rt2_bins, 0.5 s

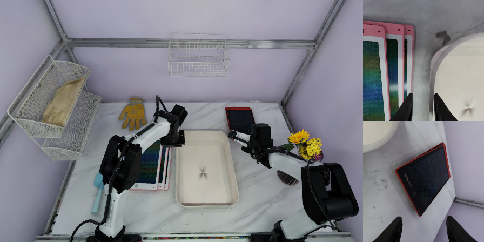R 425 -265 102, 77 -6 -63, 58 -32 75, 56. L 397 83 81, 19 -9 -98, 1 -100 9, 27. Camera -126 65 895, 63 -1 -77, -1 -100 1

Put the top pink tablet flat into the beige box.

0 117 135 131 154 149 100 109 120 166 142 126 119 129 150
